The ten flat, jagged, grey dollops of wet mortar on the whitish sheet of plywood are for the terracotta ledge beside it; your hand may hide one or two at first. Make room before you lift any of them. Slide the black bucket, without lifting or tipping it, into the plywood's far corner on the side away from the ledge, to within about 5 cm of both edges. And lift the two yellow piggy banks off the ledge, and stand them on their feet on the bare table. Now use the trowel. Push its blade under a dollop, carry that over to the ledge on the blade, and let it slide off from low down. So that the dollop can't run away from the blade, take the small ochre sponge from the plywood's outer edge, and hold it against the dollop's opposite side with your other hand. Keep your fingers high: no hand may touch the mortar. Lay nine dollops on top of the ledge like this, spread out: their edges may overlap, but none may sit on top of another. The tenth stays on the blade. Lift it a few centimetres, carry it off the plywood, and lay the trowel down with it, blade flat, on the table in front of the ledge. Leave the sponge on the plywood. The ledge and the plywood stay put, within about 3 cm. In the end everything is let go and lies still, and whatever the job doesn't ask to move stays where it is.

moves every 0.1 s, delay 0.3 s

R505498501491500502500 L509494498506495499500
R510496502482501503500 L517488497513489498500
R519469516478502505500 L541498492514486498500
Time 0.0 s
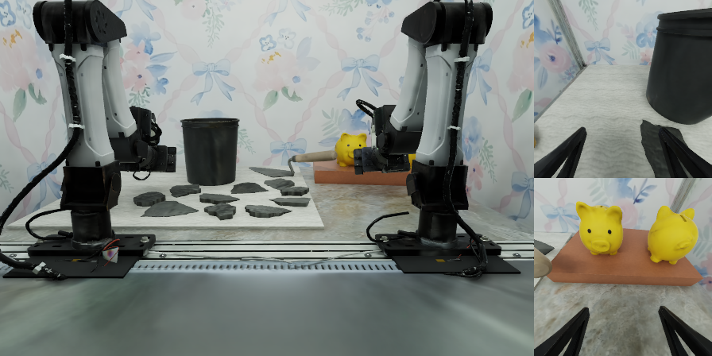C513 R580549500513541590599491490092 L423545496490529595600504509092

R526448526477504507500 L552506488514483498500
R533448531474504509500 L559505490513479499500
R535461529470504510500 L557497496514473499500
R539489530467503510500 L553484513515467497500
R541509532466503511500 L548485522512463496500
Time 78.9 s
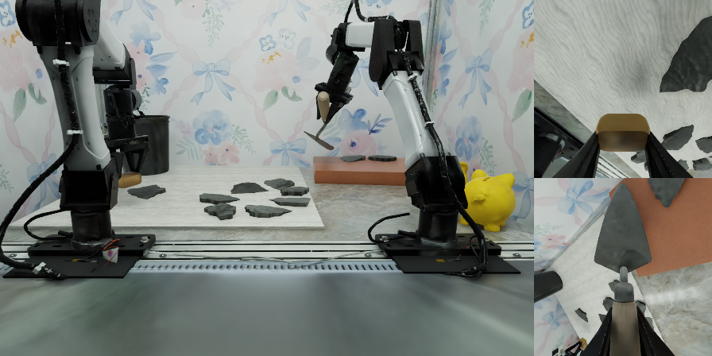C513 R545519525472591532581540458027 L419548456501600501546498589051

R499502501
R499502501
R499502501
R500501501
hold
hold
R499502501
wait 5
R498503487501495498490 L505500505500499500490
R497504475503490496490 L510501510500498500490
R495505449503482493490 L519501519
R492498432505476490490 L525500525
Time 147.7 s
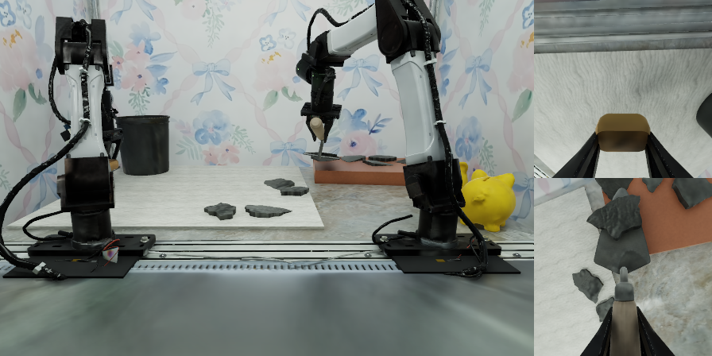C513 R542530507503593536594509467027 L389548500500600501504499600051

R503491497496500508490
R501497495496499503490
R502501495
R505501496
R506493496494502504490
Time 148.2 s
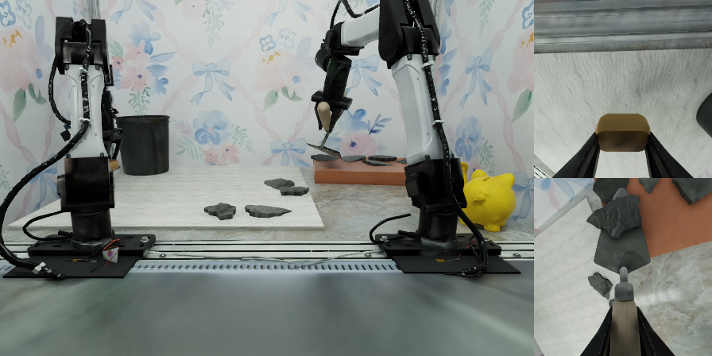C513 R544525511488594531590524463027 L389548500500600501504499600051

R506485494488503511490
R509478502488504515490
R512477506489504516490
R503484497492503510490
R492491487495502505490
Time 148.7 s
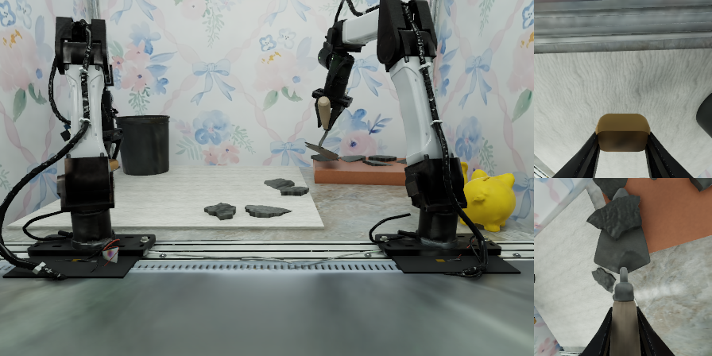C513 R545520512479594526586530459027 L389548500500600501504499600051

R480497477495501501490
R473497474496500500490
R471491474
R475486476
R476481476504501497490
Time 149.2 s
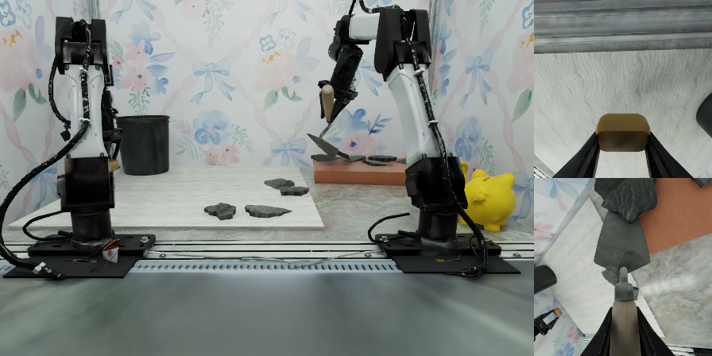C513 R543518513473594521581534453027 L389548500500600501504499600051

R475481475506500495490
R479484477504499494490
R485489481502499494490
R497494489501500495490
R505495492500501496490
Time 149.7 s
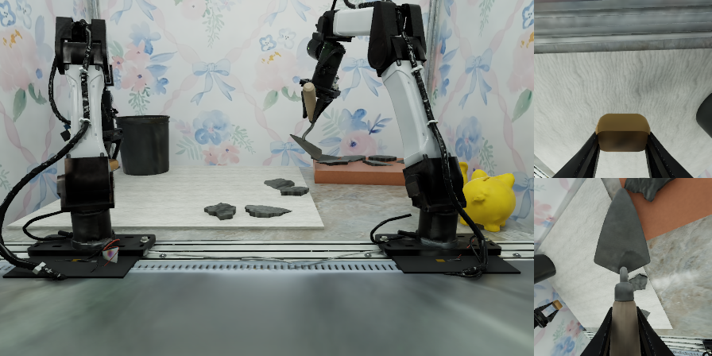C513 R528515505473594522584534457027 L389548500500600501504499600051

R509496494500502496490
R509496494500502496490
R509495494500501496490
R508495494500501496490
R507495494500501497490
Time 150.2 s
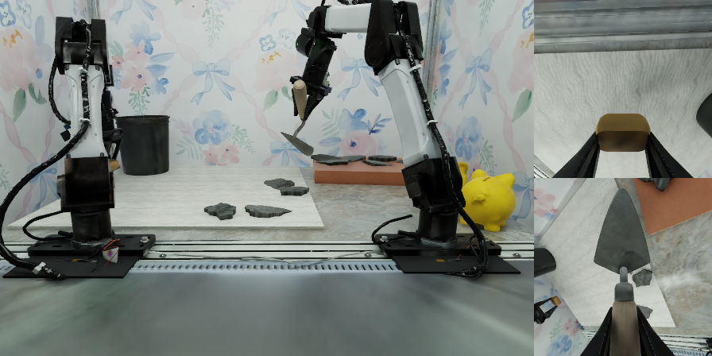C513 R526515504474594522584534457027 L389548500500600501504499600051

R505495496
R503495497
R501495497
R500496499
R500497500
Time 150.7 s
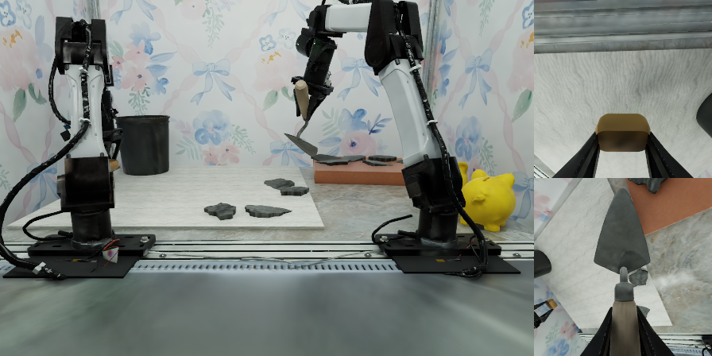C513 R528515502477595521585530456027 L389548500500600501504499600051

hold
R499502501
R499502501
R499502501
R499502501
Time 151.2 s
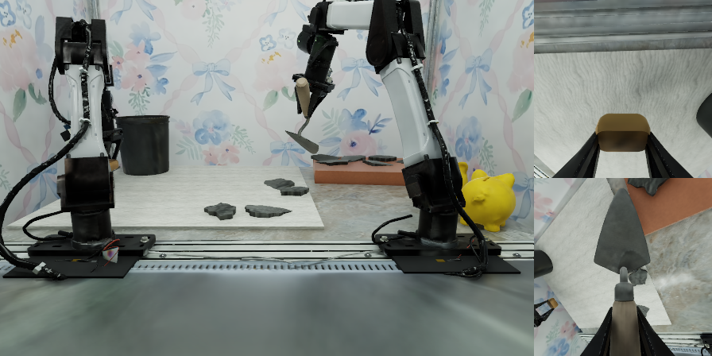C513 R528513502477595522585531456027 L389548500500600501504499600051

R499502501
R499502501
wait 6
R501504488503493498490 L511500494501503500490
R502506476506486496490 L523501489501505501490
R508509447507476492490 L544498477502509501490
R510505427510468489490 L557486474505512502490
R513502419512462489490 L562478472508513502490
R515503420513460488490 L562479472509512502490
R519506429512459488490 L561486470507511502490
R522511435510459487490 L562491469506510501490
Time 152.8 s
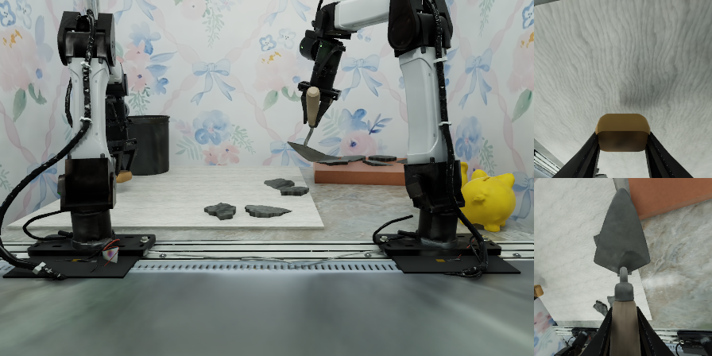C513 R532518479480596520595524481027 L407552487502600495517504598051

R523511441507458487490 L562492469505509501490
R524511444505457487490 L561491468505508501490
R524509448503457488490 L561491468506508500490
R523510450501457488490 L562491468506508500490
R519509455499457487490 L560495469505508499490
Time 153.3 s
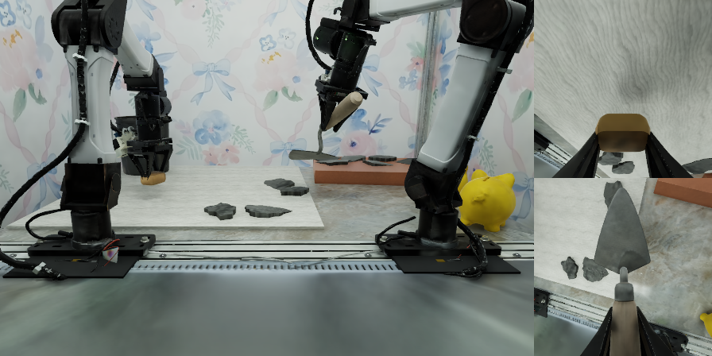C513 R539518452479595523594513532027 L434551472501600497537503593051

R514510458498456487490 L560498471505508499490
R507509463497457488490 L540506480504504499490
R503509467497458488490 L523512489504500499490
R494511471497462490490 L507511498504496499490
R487513474498466491490 L503509501503496500490
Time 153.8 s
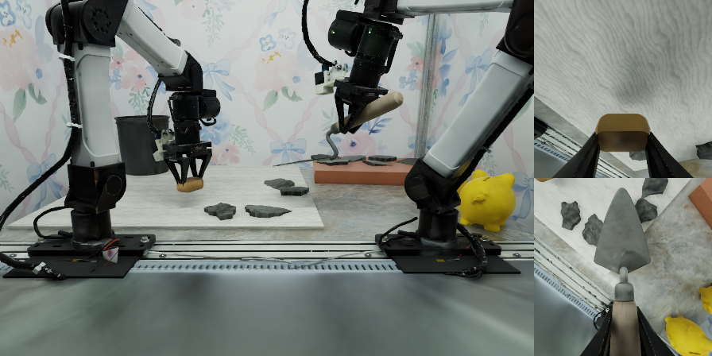C513 R544518437480596517567501574027 L460553456501600498555501583051

R485519479497477493490 L503503503503498500490
R487526483496486494490 L503500504503498500490
R491526490496494495490 L501499503
R493522493497497496490 L500499502
R495514496498500497490
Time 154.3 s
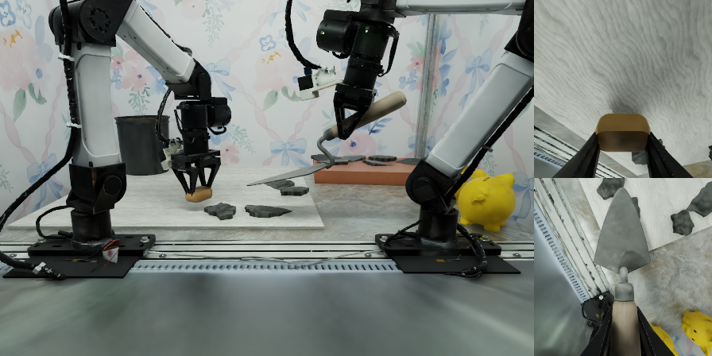C513 R539522427482598509532497595027 L462556455502600500553499585051

R497510497498500497490
R500509498498501497490 L498499501
R502509497497501497490 L498499501
R502509497497500497490
R502509496497500496490
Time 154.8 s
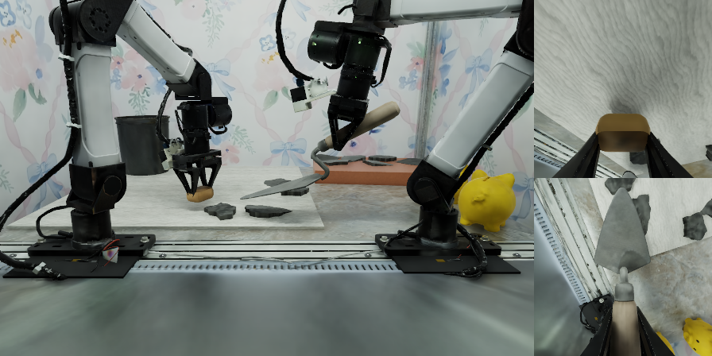C513 R537524427482598509530496595027 L462556456502600500552499585051

R502508496497500497490
R501505497498500498490
R501502498
hold
hold
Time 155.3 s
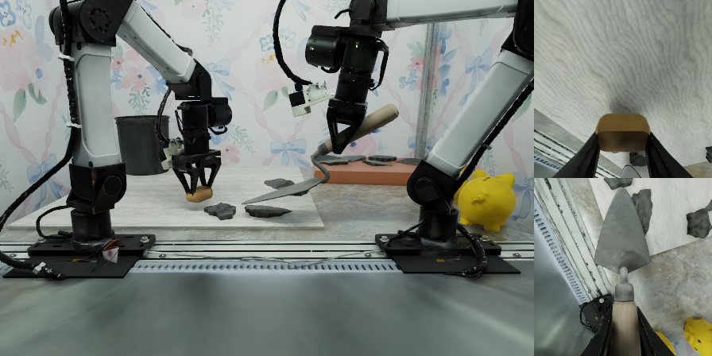C513 R537526426485599508531497595027 L461557456501600501552499586051

R495507501 L501504500
R489515504499500500490 L501509500
R488519504 L500514500
R489517504499500500490 L500516500
R491509503 L501515500
R496505502 L501514500
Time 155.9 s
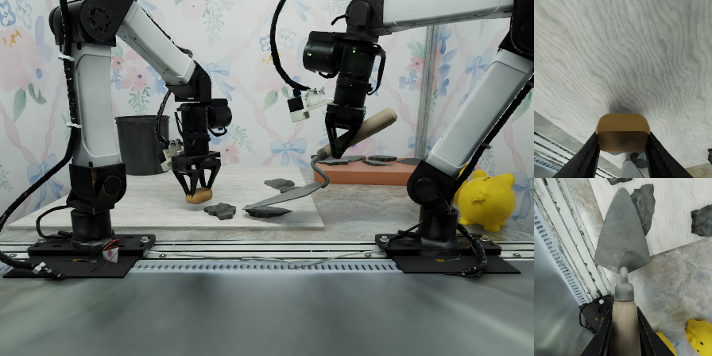C513 R536530427487599506531498595027 L461558455501600501552499586051

R499503501 L501510501
L501507502
L504504503
L506503503
R499505501 L505503501
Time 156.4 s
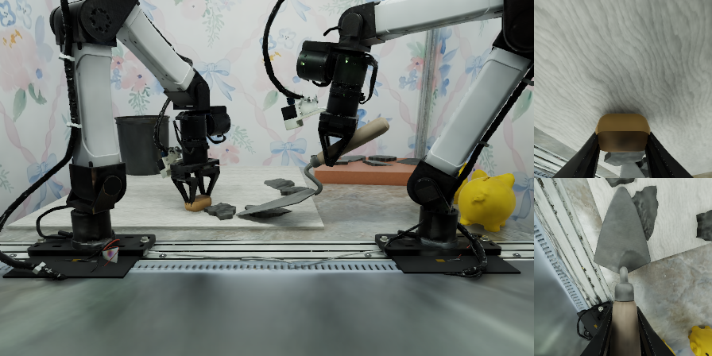C513 R533532427485599507531498595027 L461562455501600502552498586051

R498509501 L504503500
R491504505501501501490 L503502501
R486497508502501502490 L503502501
R482496509502501502490 L506500503
R479495511503501502490 L510497505501500499490
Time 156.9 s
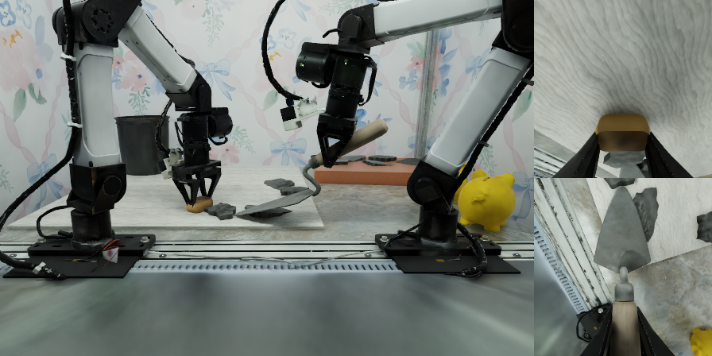C513 R532533428484599507531498595027 L462563454501600501552498585051

R474493512503500504490 L511500501
R469490512503500507490 L513502497498500498490
R462489514504500509490 L513502496497500497490
R458489515504500511490 L512502496497500496490
R458488516504500511490 L510497498497500496490
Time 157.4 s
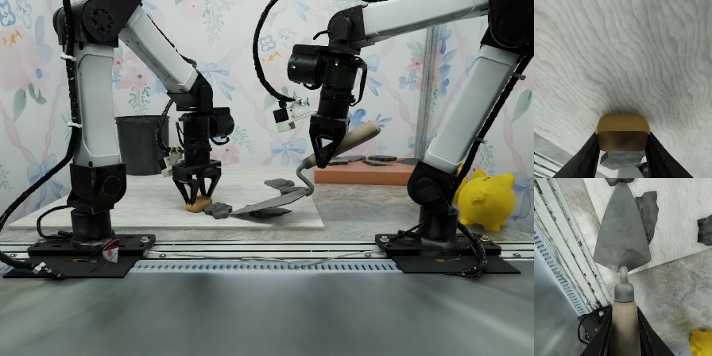C513 R529533429487599506531499595027 L461562455497600504552498585051

R458488516504500511490 L509492498497500497490
R456488516505500511490 L509487499498500496490
R455488516505500511490 L509483499499500496490
R457487516505500511490 L508483499499500496490
R458487517505500511490 L508483499499500495490
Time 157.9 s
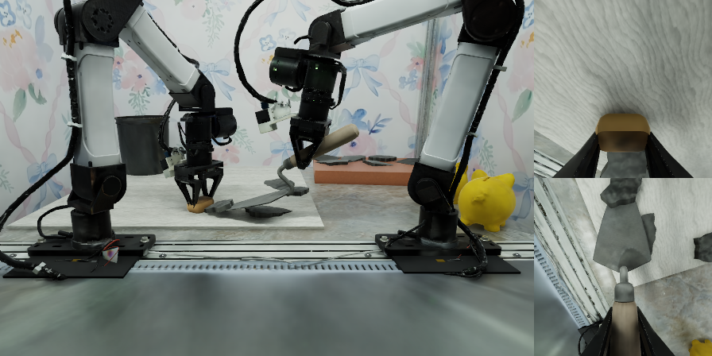C513 R517535433484599507532499595027 L462562454497600503552499585051

R463487516505500511490 L508486499499501496490
R468487513505500510490 L506489497498502497490
R478484509504500508490 L498484499497502497490
R484481506503499507490 L489478502497503497490
R486475507505499512490 L482468506498502497490
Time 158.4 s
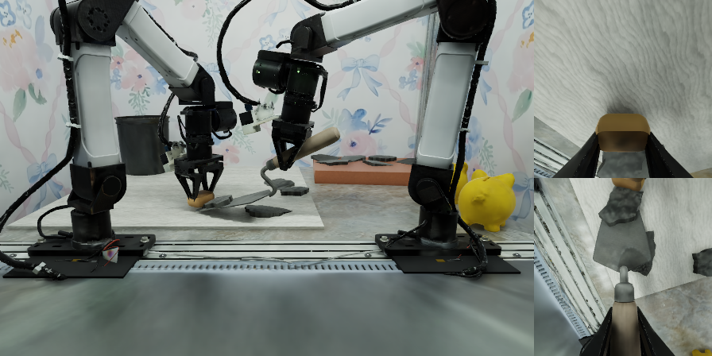C513 R511536435483598507532499595027 L462559454498600504552498586051

R488471507506498518490 L476462508499502497490
R496478504508498522490 L480471506498502498490
R503484500509498525490 L486483503497502498490
R507497499507499518490 L494493499496503499490
R504505500505500512490 L499496498497503498490
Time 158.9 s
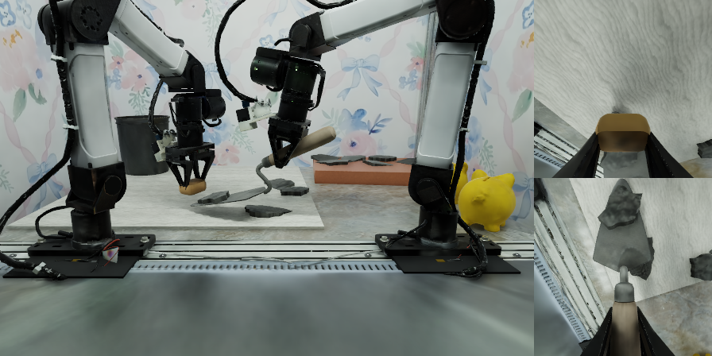C513 R509534435476597509531499595027 L456550458500600504550496587051

R493500505504499510490 L502496499498503498490
R487493507504499510490 L502496500498502498490
R483484509505499511490 L502496500498501498490
R482481510505499512490 L502496500498501498490
R484482509505499511490 L502497500
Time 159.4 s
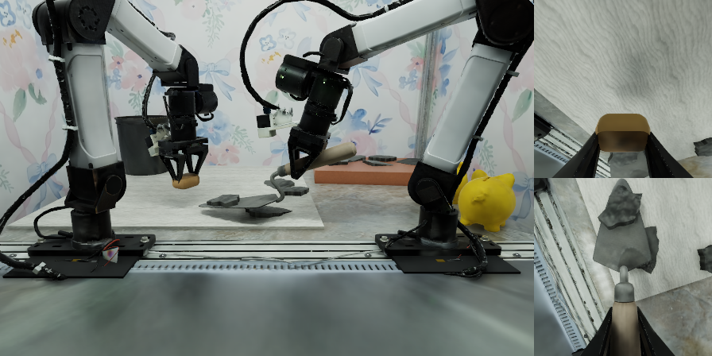C513 R517540432471595510532499595027 L454549457499600502551498586051

R485483508504499510490 L502498500
R487484507504499509490
R490487506503499507490
R493490504502500505490
R495493503
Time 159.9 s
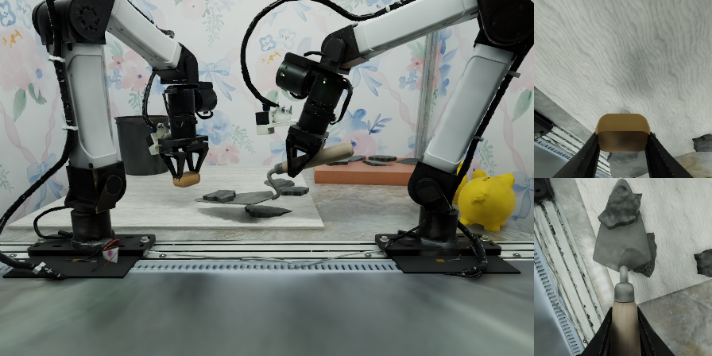C513 R515538433466593512531499595027 L454548457501600501552498585051

R497495502
R498496501
R499498501
hold
hold
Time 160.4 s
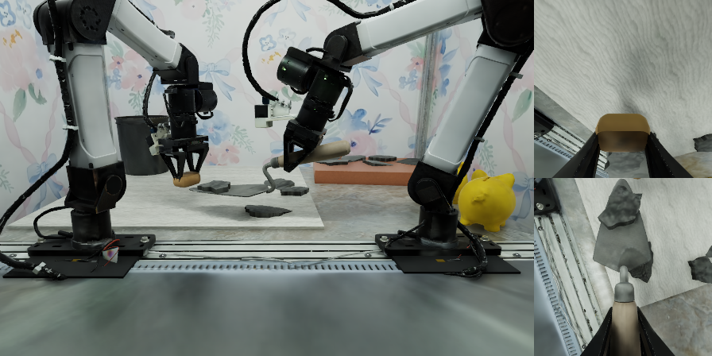C513 R513536434462591514531499595027 L454548457501600501552499585051

hold
R513501500500505498490 L489500505501501500490
R527502501500511495490 L477500509501503500490
R542501500500517495490 L468502515500502500490
R554505499499521493490 L465503518499502501490
R564510498498524491490 L474502513500503500490
R568514498496526489490 L482499509501503500490
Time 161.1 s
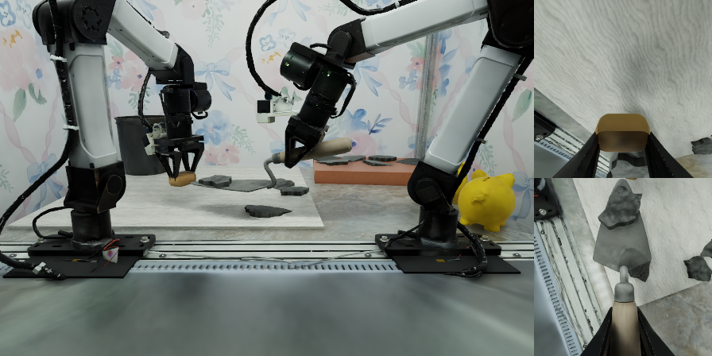C513 R516532435460590518536498593027 L448548460501600501550499586051

R567514499495527489490 L492497503502504500490
R565513500495527489490 L498497502502504500490
R559507504496527491490 L500497501502503500490
R554501507497526492490 L500497501
R549501508497524493490 L500497501
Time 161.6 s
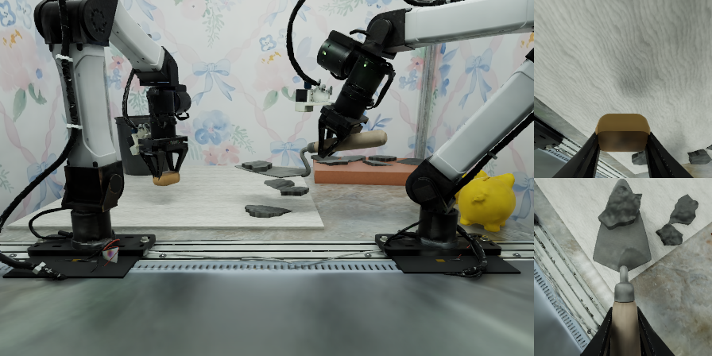C513 R536529436466589529563499578027 L440549463500600499551500586051

R545500509497522494490 L500497501
R541502513495522494490 L500497501
R538505516493522495490 L500497501
R534505524495521497490 L500497501
R532503531498521499490
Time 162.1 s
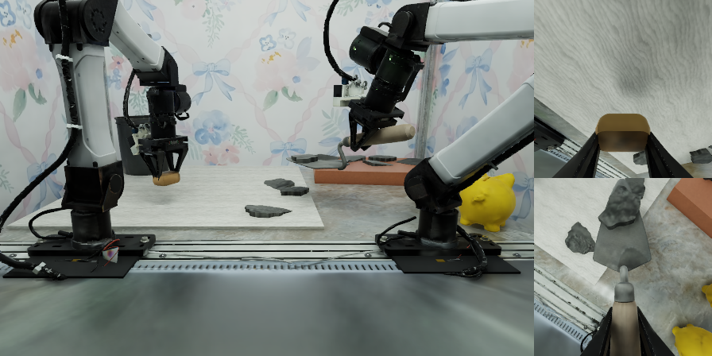C513 R554526441479590538586499552027 L440549463500600499552500585051

R531504534499522501490
R531503538500524502490
R531502541501524503490
R531502544501524503490
R534504547500525502490
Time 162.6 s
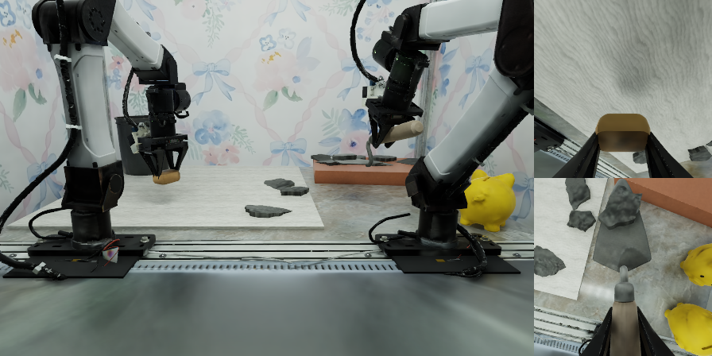C513 R568527452492592539598500520027 L440548464501600501552499585051

R537504549500526500490
R537504551500526500490
R537505551500526500490
R528506539495522504490
R519508527490518508490
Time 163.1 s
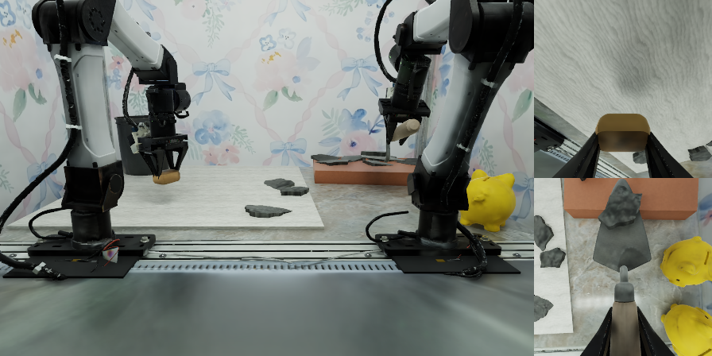C513 R581527470501592539599504488027 L440548464501600501552499585051

R513502516487511514490
R509498507484507518490
R507497501486504517490
R504500498488503514490
R497507491489500510490
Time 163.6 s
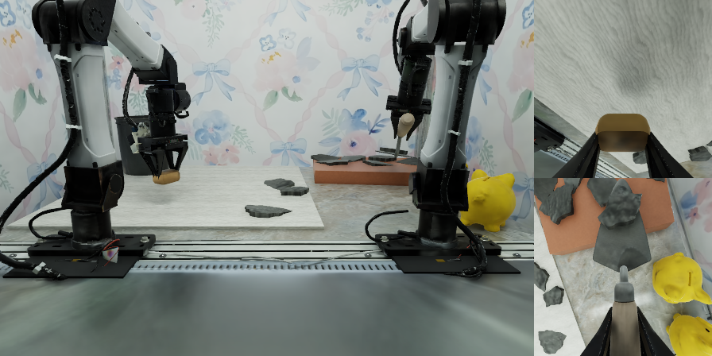C513 R592524486498594535593515465027 L440548464500600501552499585051

R493512487489499507490
R492514486490498505490
R493513487491498504490
R493505487486499510490
R492497486481500518490
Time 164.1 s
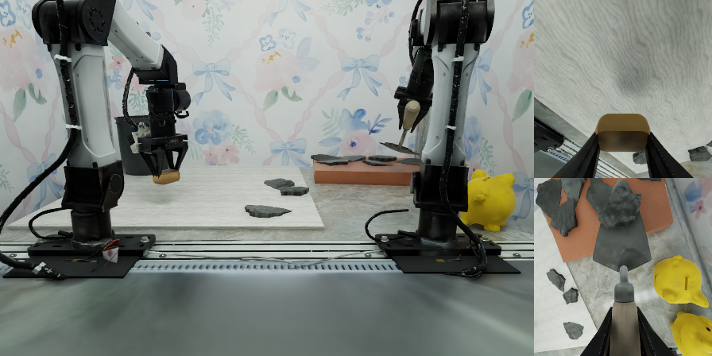C513 R594522487491594532590522462027 L440548464500600501552499585051

R498490493481502521490
R501487496483503521490
R489492489487502515490
R476498482490501511490
R465503472491500508490
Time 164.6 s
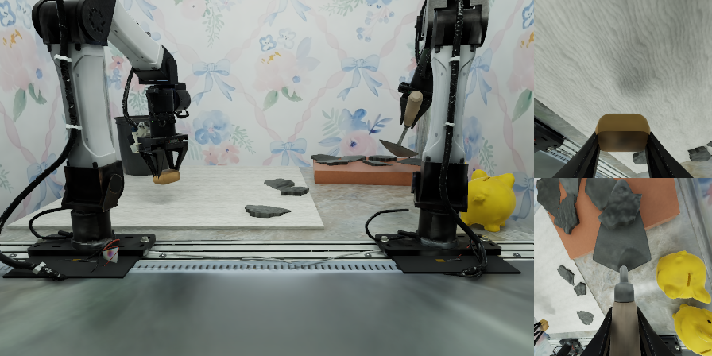C513 R596517491479595524585530457027 L440548464500600501552499585051

R462503469491500506490
R463501468493500503490
R467500470494501501490
R466501469494501499490
R465503468495501497490
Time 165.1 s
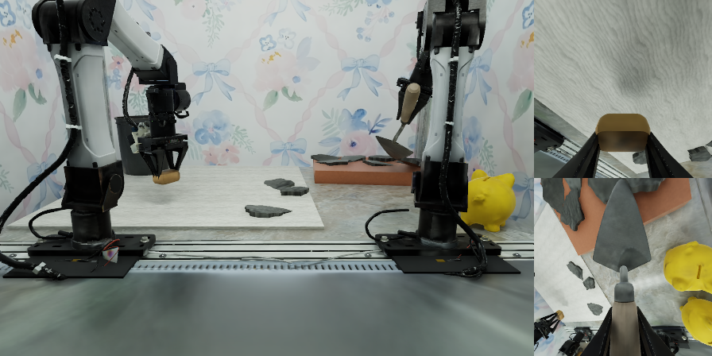C513 R590515488474594522583533456027 L440548464500600501552499585051

R469503471494500498490
R476503475494500499490
R488506481493501499490
R495511484492502499490
R498513484491501499490
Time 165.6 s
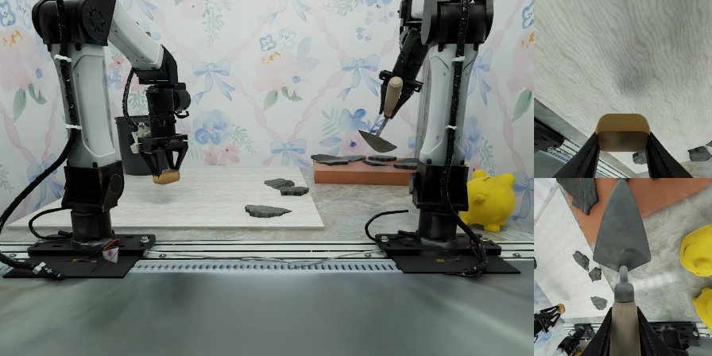C513 R576511481474593525585534460027 L440548464500600501552499585051

R498513485491501499490
R498512485492500499490
R498512485492500499490
R498510486493500499490
R499506489494500499490
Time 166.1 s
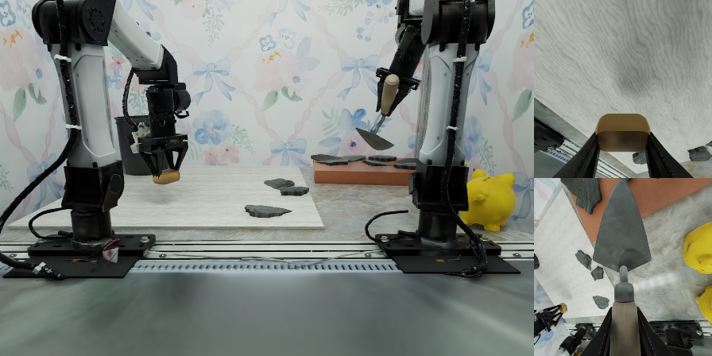C513 R576511481474594524584534458027 L440548464500600501552499585051

R499502492497500500490
R500500495
R500500498
hold
hold
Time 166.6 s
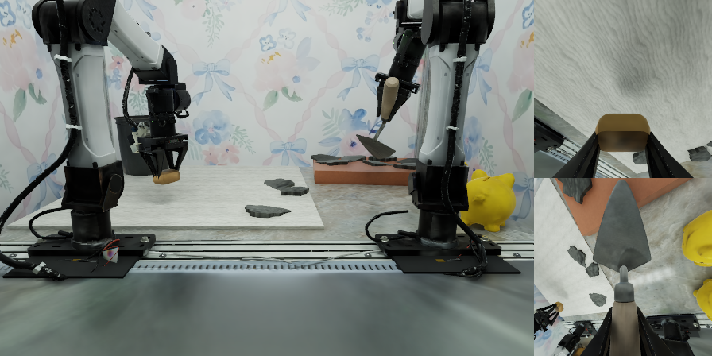C513 R575514478475595519585531457027 L440548464500600501552499585051

hold
R501504490502493497490 L506501499500498500490
R502507479504486494490 L513501498500497499490
R502511459506477489490 L524501495500496499490
R503510447509469487490 L532502494500496499490
R506511443511464486490 L537502493500495499490
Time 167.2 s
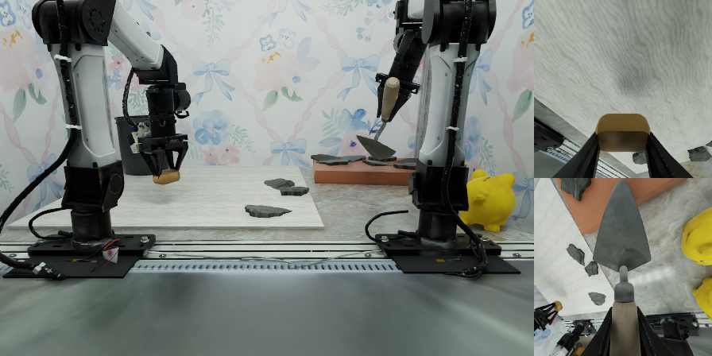C513 R575515474476595517587529460027 L441548463500600501552499585051

R508511445512460486490 L537502494500494499490
R512513451510458488490 L537503495499493500490
R516514454508458489490 L537503496499493500490
R518514459506457491490 L537504495499493500490
R516514462505456493490 L537503494499493500490
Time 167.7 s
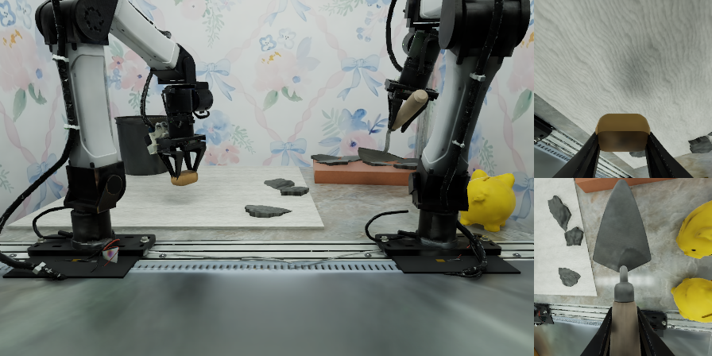C513 R576519450482596522598518500027 L455548460501600502552498586051

R512512468504454495490 L537503495499493500490
R507512473503453498490 L538503496499494500490
R501510479503453500490 L536507496499494500490
R497510482503454502490 L534510496499495500490
R492508488504455503490 L525515497499496500490
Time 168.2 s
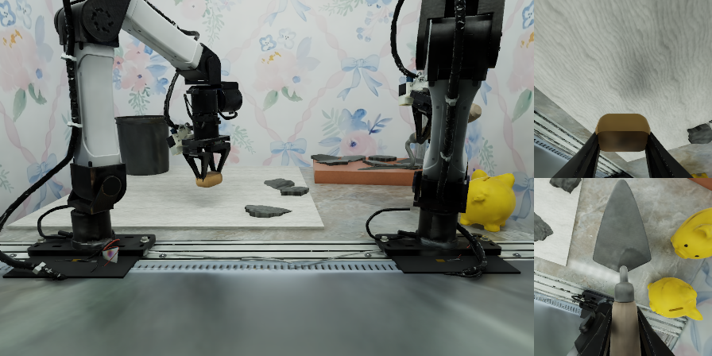C513 R587524434487597519589503546027 L472548457502600502549497587051

R487508490503456504490 L518517498499496501490
R481507495502458504490 L511518499499497501490
R477506498502460505490 L507518499
R470509498501466505490 L504516498
R465514498500471506490 L501516497498498502490
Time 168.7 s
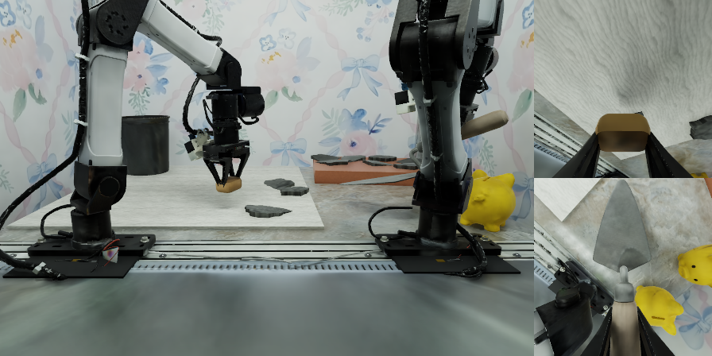C513 R587527431485598516555495584027 L480552456503600502547497588051

R465518495499481506490 L499514495498499502490
R469519493498490507490 L498512495497499503490
R477516493497497507490 L497511495497499503490
R482512495496501507490 L497510495497499503490
R486506497496502507490 L497509495497500503490
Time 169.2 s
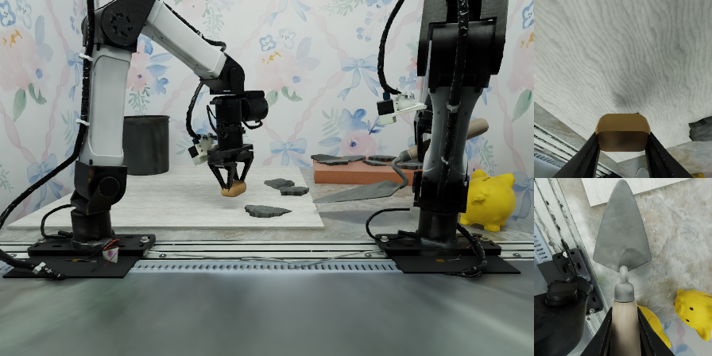C513 R578532430481597512524493597027 L482554457504600503546496589051

R489503498496502507490 L497509495497500503490
R490501497496503507490 L498508495498500502490
R490501497496502507490 L498506496
R490501496496502507490 L499503498
R490501496496501507490
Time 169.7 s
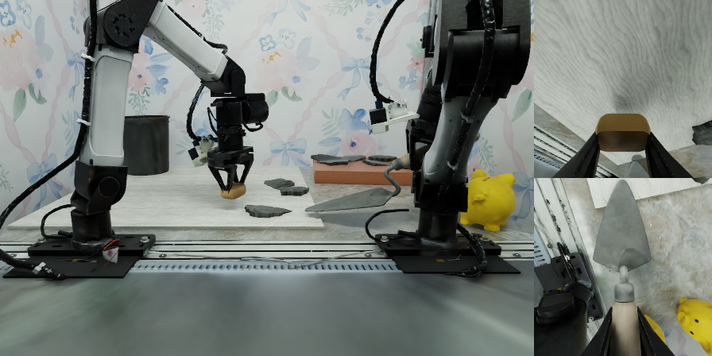C513 R576535430481597513523491597027 L481555456502600501546498589051

R491501496496501506490
R493501496496501505490
R495501496497500503490
R497500496
R498500497
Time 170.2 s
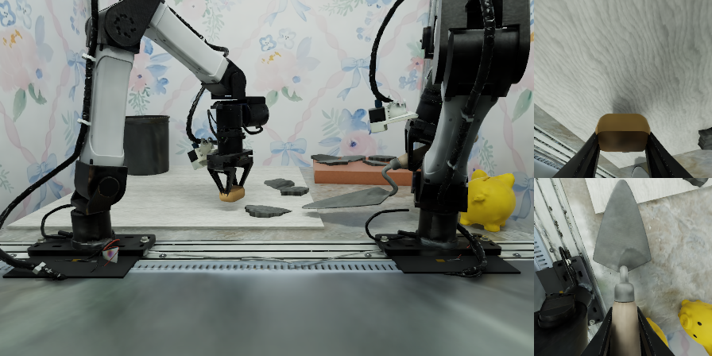C513 R574535430477597511525494597027 L481556455501600501546499589051

hold
hold
hold
hold
R498507504 L500505500
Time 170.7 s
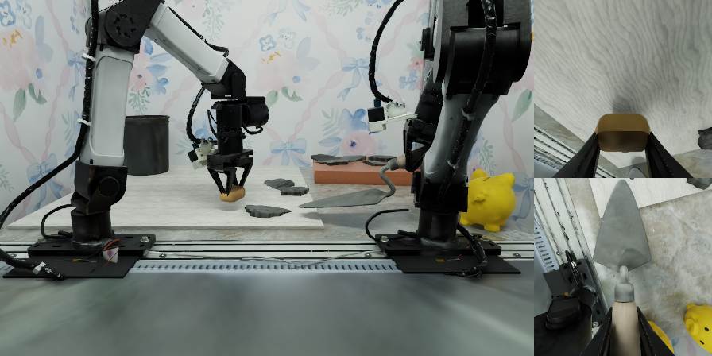C513 R573535429476596510525496597027 L481556455501600501546499589051

R495514508501501500490 L500510500
R493517508 L499515499
R494516509502502499490 L498517499
R497508510503502499490 L499515499
R500503510503502499490 L500512500
R504501509503502498490 L501506501
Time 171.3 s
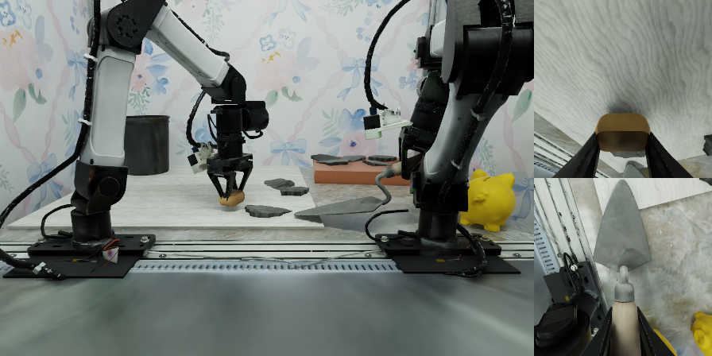C513 R571540428475596506523500597027 L480560455501600500546500589051

R504501508503502498490 L501503502
R503501506502501498490 L508498502
R503501506 L514495501501499499490
R503505506502501498490 L515498498500499500490
R502509506502502497490 L516500496
